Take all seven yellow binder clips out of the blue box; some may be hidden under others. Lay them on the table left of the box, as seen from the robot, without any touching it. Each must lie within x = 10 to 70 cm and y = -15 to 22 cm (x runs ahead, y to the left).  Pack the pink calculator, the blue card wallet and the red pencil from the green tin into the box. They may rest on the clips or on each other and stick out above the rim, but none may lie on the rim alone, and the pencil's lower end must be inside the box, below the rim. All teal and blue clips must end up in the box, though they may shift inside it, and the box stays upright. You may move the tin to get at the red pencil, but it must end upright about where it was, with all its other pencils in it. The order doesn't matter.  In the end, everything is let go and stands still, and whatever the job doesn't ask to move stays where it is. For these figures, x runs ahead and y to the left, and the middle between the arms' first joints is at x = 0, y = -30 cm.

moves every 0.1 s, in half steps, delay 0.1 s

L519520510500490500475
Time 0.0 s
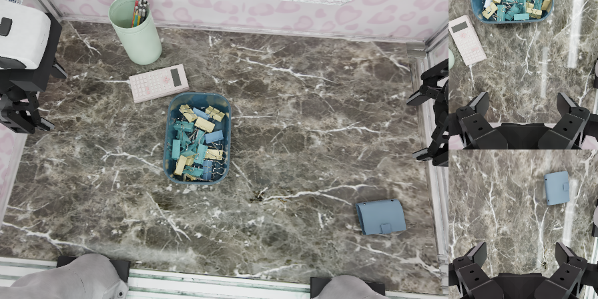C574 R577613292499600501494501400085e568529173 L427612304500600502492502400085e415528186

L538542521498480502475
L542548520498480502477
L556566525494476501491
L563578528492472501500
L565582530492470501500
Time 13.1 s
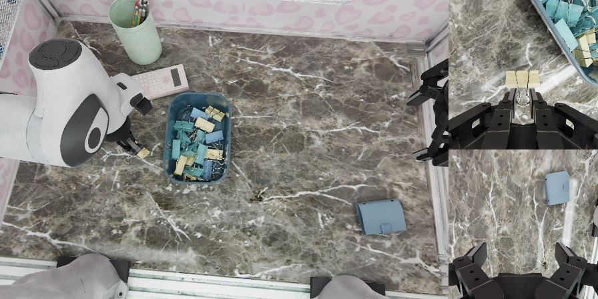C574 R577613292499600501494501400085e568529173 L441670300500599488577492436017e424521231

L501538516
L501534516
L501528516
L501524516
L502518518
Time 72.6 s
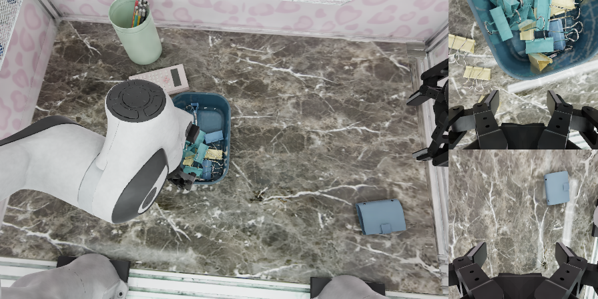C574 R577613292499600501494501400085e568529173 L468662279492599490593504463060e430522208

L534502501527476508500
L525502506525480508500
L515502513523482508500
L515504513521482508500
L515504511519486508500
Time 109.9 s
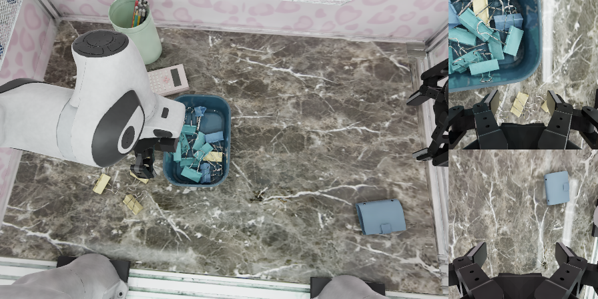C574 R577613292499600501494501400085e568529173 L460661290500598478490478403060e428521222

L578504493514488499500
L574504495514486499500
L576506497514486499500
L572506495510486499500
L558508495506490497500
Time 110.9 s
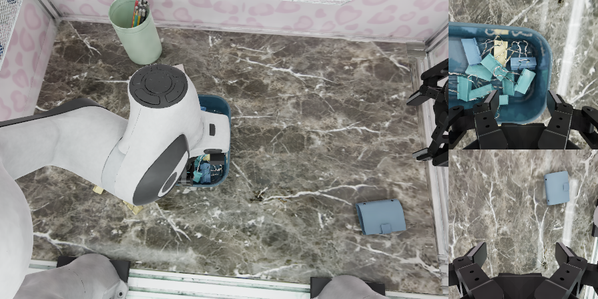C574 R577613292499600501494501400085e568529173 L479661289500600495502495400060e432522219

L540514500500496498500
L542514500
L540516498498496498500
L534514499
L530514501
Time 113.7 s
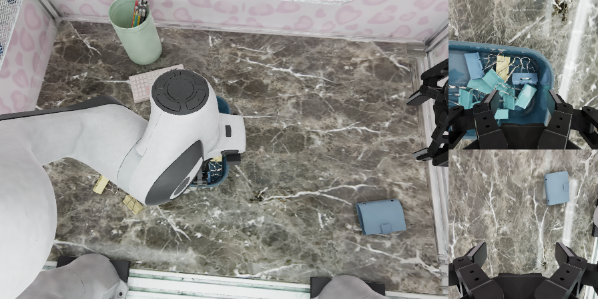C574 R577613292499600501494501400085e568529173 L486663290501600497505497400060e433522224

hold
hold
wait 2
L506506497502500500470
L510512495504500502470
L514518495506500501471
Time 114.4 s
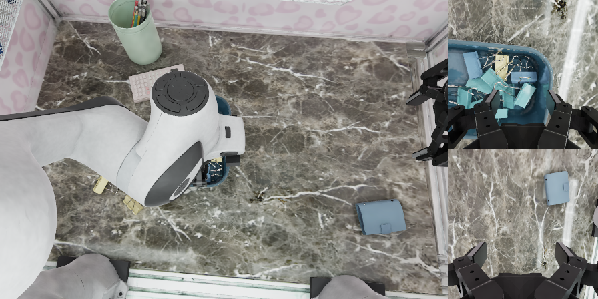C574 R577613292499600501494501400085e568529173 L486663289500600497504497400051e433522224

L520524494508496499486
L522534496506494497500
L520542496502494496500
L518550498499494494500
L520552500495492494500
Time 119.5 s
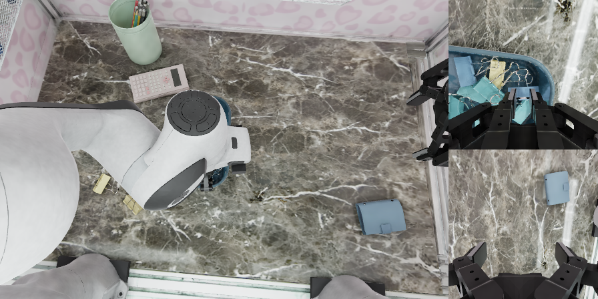C574 R577613292499600501494501400085e568529173 L488669287499600499507499400017e433523232

L507426509504504498490
L509442511504504496490
L511460511502504496490
L513476511499504494490
L513488509497504494490
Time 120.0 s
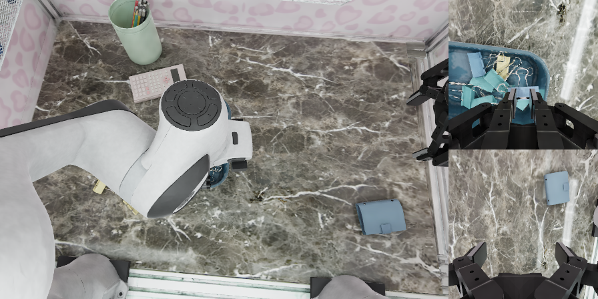C574 R577613292499600501494501400085e568529173 L487660288497600501507502400017e433522218

L515494509497504494490
L515494509497504494490
L515494509497504494490
L513494507
L511498505
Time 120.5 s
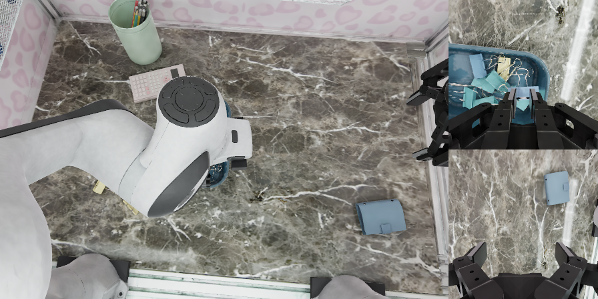C574 R577613292499600501494501400085e568529173 L488659288499600501505501400017e433522217

L506500501
L504502500
L502504498
L502504498
L502504500
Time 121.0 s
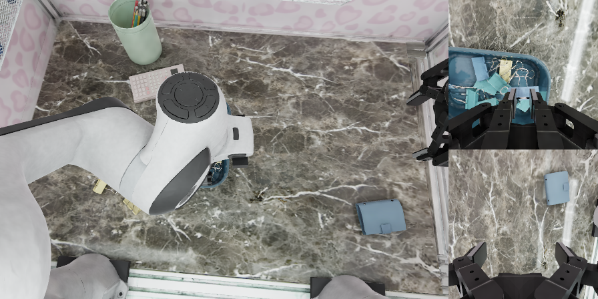C574 R577613292499600501494501400085e568529173 L489658289500600501505501400017e433522217

L502504500
L502504500
L502504500
hold
hold
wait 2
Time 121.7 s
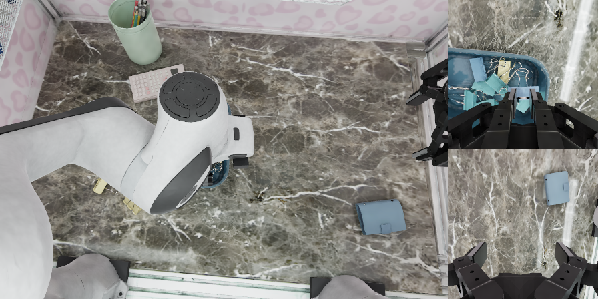C574 R577613292499600501494501400085e568529173 L489659288500600500505500400017e433522218

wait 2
L501500532502490500490
L502500562502480500490
L504502570502478500490
L509506581500472502490
L514510585498470500490
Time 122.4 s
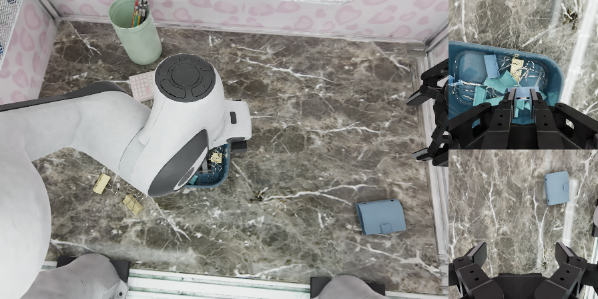C574 R577613292499600501494501400085e568529173 L488658296500600501512501401017e433522223

L518510591498466500490
L520512593498466500490
L519514595498464500490
L516514589498466502490
L515526573498472502490
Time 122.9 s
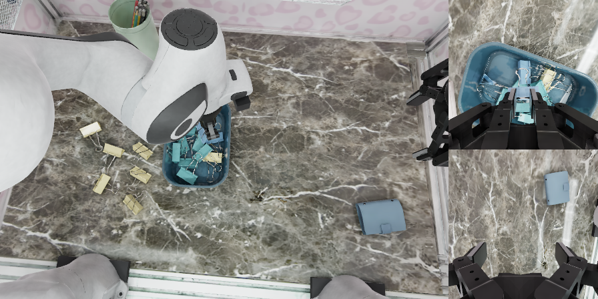C574 R577613292499600501494501400085e568529173 L489659314501600501531501405017e431524241

L513538559498476502490
L513532533498484502490
L513538515500490504490
L512538505
L514536503
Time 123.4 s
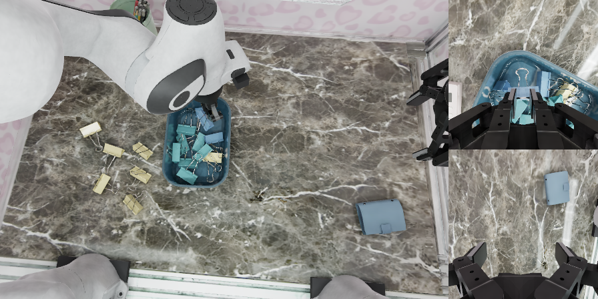C574 R577613292499600501494501400085e568529173 L489665323501600498542498409017e428529256

L514528501
L514524503
L512520503
L512518505
L512516503
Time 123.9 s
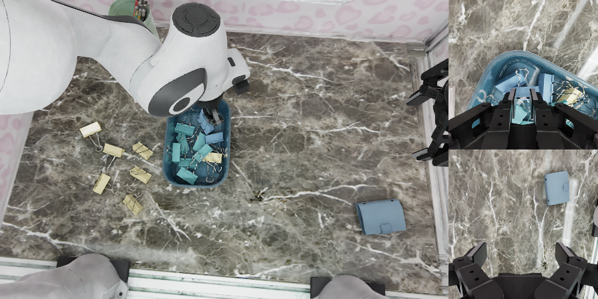C574 R577613292499600501494501400085e568529173 L489671323500600498542498409017e428532261

L514516503
L514516503
L514512503
L514508503
L512508501
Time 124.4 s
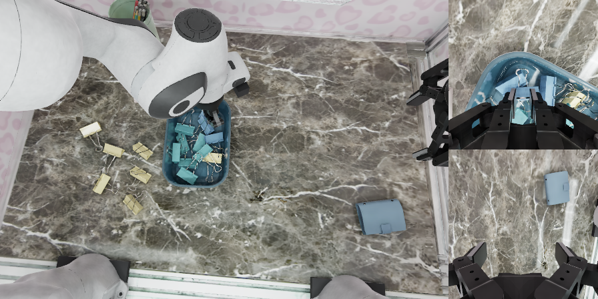C574 R577613292499600501494501400085e568529173 L489673323500600498543499410017e428533263

L512508501
L512508501
L512508501
L512508501
L512506501
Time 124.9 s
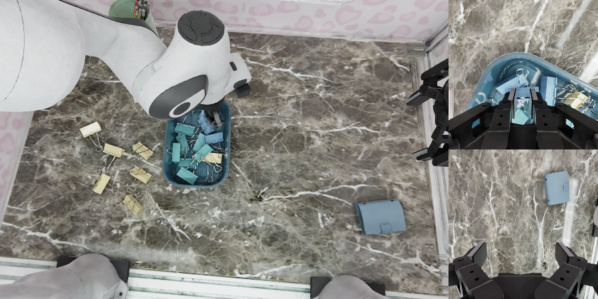C574 R577613292499600501494501400085e568529173 L489673323499600500543500410017e429533263

L510506501
L510506501
L510506501
L510506499
L508506499
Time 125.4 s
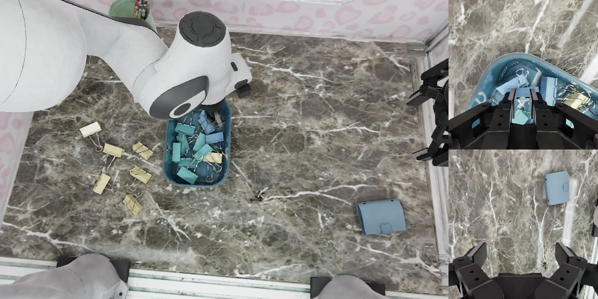C574 R577613292499600501494501400085e568529173 L490673323499600500543501410017e429533263

L508506499
L508506499
L508506499
L508506499
L508506499
L508506499
L508506499500500498514
L508506499500500498510
L508506499500500498510
L506504499
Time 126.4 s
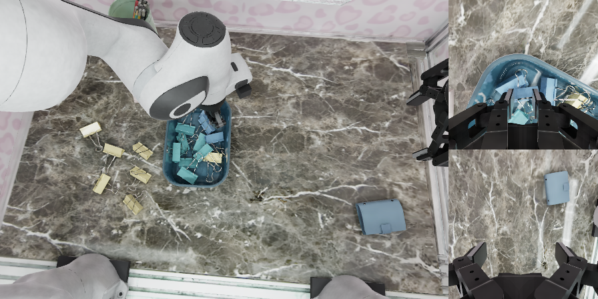C574 R577613292499600501494501400085e568529173 L490674323499600500543501410026e429533263

hold
L498492504
L496488502
L496490500
L494490499
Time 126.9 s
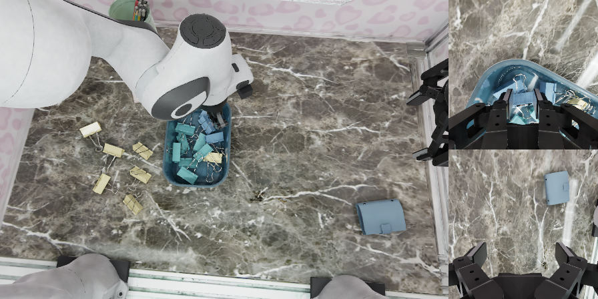C574 R577613292499600501494501400085e568529173 L491675323501600500543500410027e429534265

L494492497
L494492497
L493458491500500502533
L492426483500498502533
L491424469498484502532
L488436455496470500520
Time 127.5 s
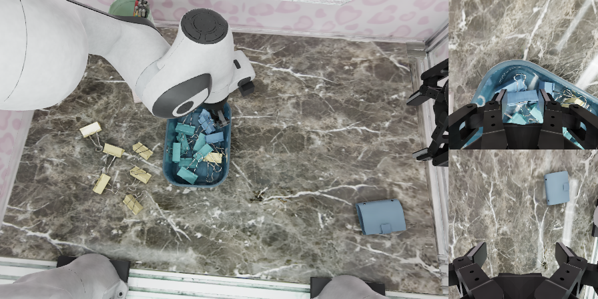C574 R577613292499600501494501400085e568529173 L492671324500600500545500411046e429532262

L480464438496460500508
L477488426494452501500
L477500420492450501500
L481502419494448499500
L485500421494448499500
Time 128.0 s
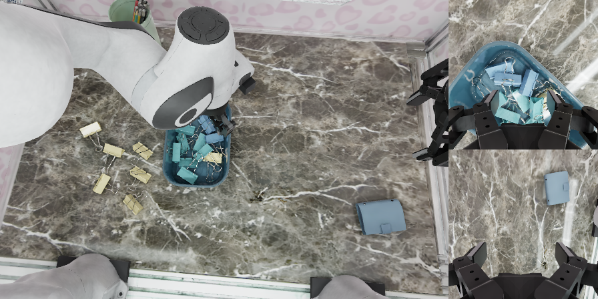C574 R577613292499600501494501400085e568529173 L491665315499600498566499425060e430527250

L487498423496446498500
L487498425498446498500
L487498427498446498500
L485498427500448498500
L484498431500450500500
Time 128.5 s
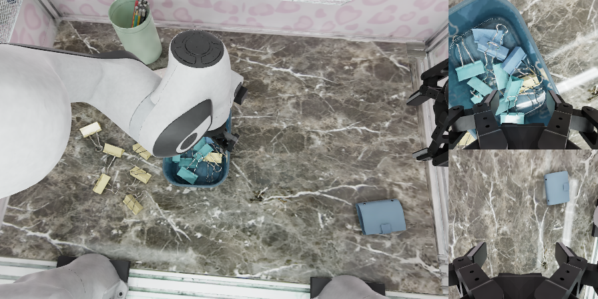C574 R577613292499600501494501400085e568529173 L491665302501600493587496452060e432524242

L485498447502462500500
L486498455502468500500
L488498461502470498500
L491500463500472498500
L491502467502476498500
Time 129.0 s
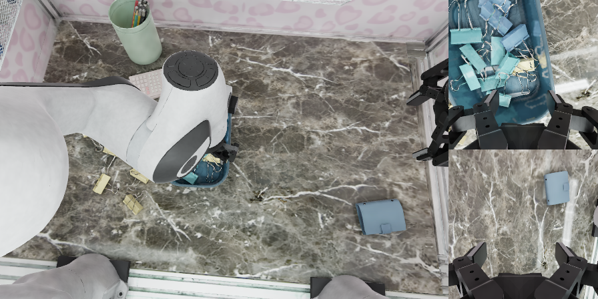C574 R577613292499600501494501400085e568529173 L490664294501600492596497473060e433523233

L491502473502482498500
L492502475502482498500
L492502475502482498500
L492502475502482498500
L492500475502484498500
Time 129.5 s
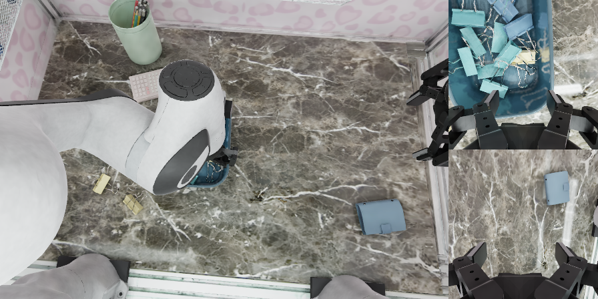C574 R577613292499600501494501400085e568529173 L489664290502600491599496484060e433522229

L492500481502488498500
L491500487504492500500
L493502491504494500500
L493502491
L493502491
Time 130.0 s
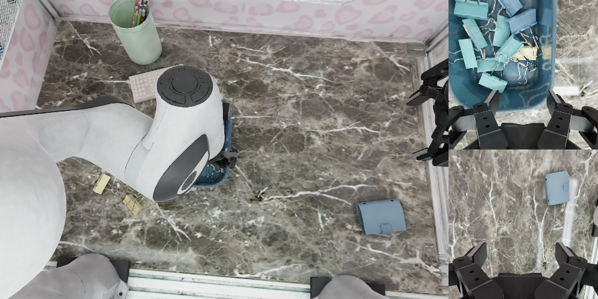C574 R577613292499600501494501400085e568529173 L489664288502600492599497489060e433522227

L493504493
L493502493
L494502497
L496500500
hold
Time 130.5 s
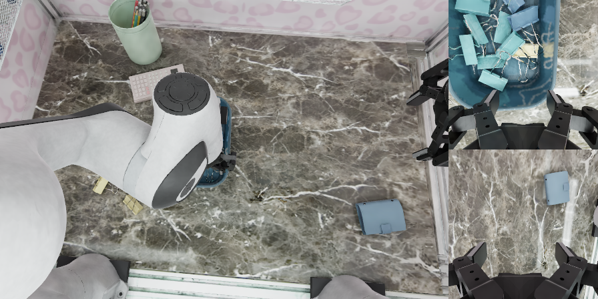C574 R577613292499600501494501400085e568529173 L488664287503600493600497491060e433522225

hold
hold
hold
hold
hold
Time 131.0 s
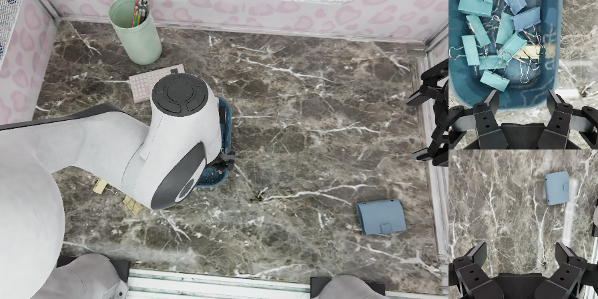C574 R577613292499600501494501400085e568529173 L488664287503600494600497491060e434522224

hold
L502514502498504496463
L502528502497504492463
L502542502497506490464
L502554498495506488479
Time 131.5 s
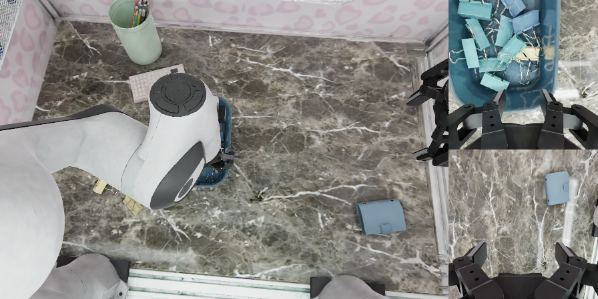C574 R577613292499600501494501400085e568529173 L488665288504600495599496489036e434522226

L503562494493504489494
L507566491491502491500
L509566491491500495500
L511566491492502497500
L511564493494498499500
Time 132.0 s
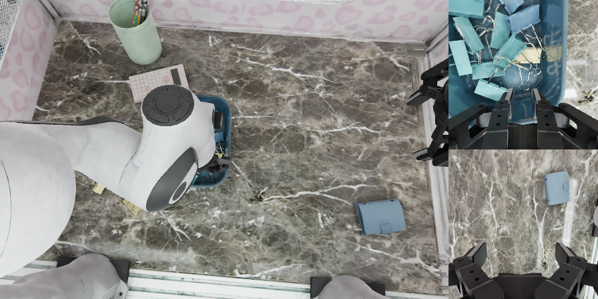C574 R577613292499600501494501400085e568529173 L487673288508600494599491486023e433523236

L511560493494498499500
L513550491494496499500
L515544493494496499500
L516538495496496498500
L516536499496496500500
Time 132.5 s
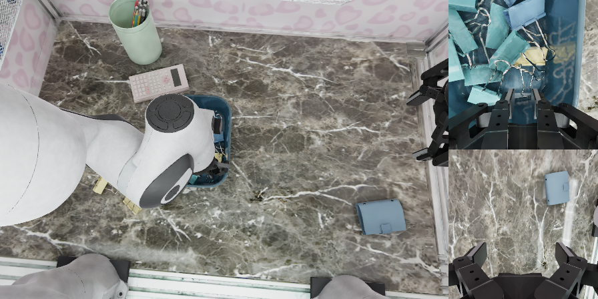C574 R577613292499600501494501400085e568529173 L487680287509599493599490486023e433526247

L516532501496496500500
L516528505496494500500
L517526511496492500500
L515522515496490500500
L515522511496492500500
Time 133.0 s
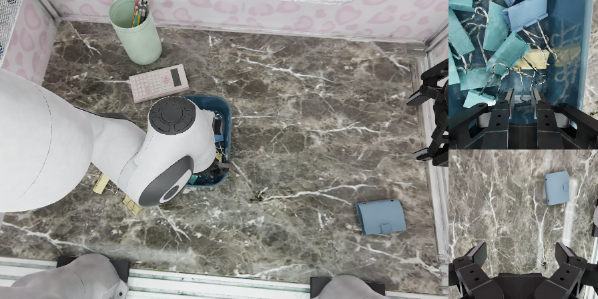C574 R577613292499600501494501400085e568529173 L488682288509599494599490488023e433528251

L515520507496494500500
L512520501496496500500
L512518499
L512518499
L512518499
